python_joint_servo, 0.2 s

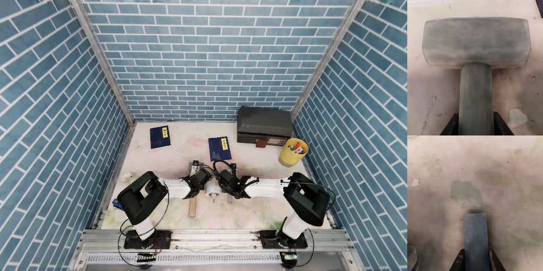R joints 51 97 46 -19 24 51, 259 -89 21, 51 -1 -86, -6 -100 -3, 24. L joints -47 98 40 -3 -28 -37, 291 101 18, 63 -1 -77, -5 -100 -3, 29. Camera -119 65 897, 64 -1 -77, -1 -100 1
right.servo_j([0.892, 1.697, 0.795, -0.323, 0.424, 0.892])
right.gripper.move(0.024)
left.servo_j([-0.826, 1.717, 0.697, -0.044, -0.480, -0.640])
left.gripper.move(0.029)

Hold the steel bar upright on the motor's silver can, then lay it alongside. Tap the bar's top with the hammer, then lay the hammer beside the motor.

right.servo_j([0.892, 1.713, 0.785, -0.324, 0.445, 0.904])
right.gripper.move(0.000)
left.servo_j([-0.826, 1.730, 0.699, -0.031, -0.455, -0.653])
left.gripper.move(0.000)
